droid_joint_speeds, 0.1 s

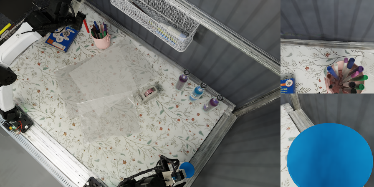R joints -35 64 30 8 0 0, 302 -503 166, 75 -49 -43, -55 -83 -1, 91. L joints -6 123 129 -48 -11 -5, 578 272 267, 75 11 -66, 8 -99 -7, 12. Camera 244 -343 1120, 23 18 -96, 62 -78 0

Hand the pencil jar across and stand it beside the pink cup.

[-0.01, 0.36, 0.22, 0.13, -0.01, -0.01, 0.06, 0.03, 0.10, 0.18, -0.28, 0.03, 0.65, 1.00]
